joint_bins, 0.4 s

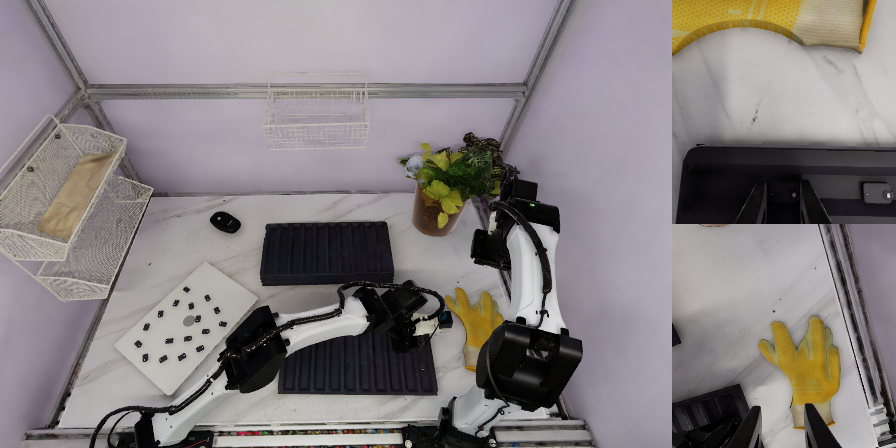R joints -19 92 94 -75 0 -1, 331 -410 213, 28 -9 -96, -30 -95 0, 27. L joints -65 145 124 -37 15 22, 220 -270 27, -2 -57 -82, -100 3 0, 18. Camera -121 -55 905, 63 -2 -77, -2 -100 0

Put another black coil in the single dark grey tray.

128 128 128 128 128 128 73 128 117 129 127 128 129 73
